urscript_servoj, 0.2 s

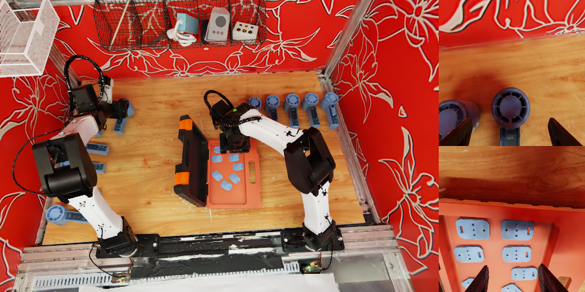R joints 39 118 92 -61 0 36, 313 -56 55, 4 2 -100, 5 -100 -1, 51. L joints 14 109 71 -3 16 16, 510 386 107, 78 -9 -62, -13 -99 -2, 80. Camera -103 5 888, 47 -1 -88, -3 -100 0
servoj([0.6800, 2.0527, 1.6015, -1.0721, 0.0009, 0.6276]) # right
rq_move(118) # right
servoj([0.2522, 1.9089, 1.2377, -0.0451, 0.2842, 0.2748]) # left
rq_move(40) # left

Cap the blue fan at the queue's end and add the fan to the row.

servoj([0.6788, 2.0596, 1.5864, -1.0934, -0.0107, 0.6420]) # right
